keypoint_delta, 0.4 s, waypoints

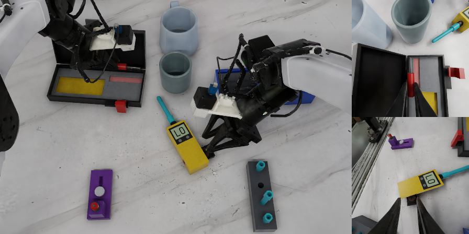R 63 643 293, -69 66 -31, -18 26 95, 30. L -152 645 489, 53 85 6, -8 12 -99, 13. Camera 703, -1 88 47, 100 1 0

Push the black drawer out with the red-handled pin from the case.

R498489503518513492501502502 L496517496507493492507497480
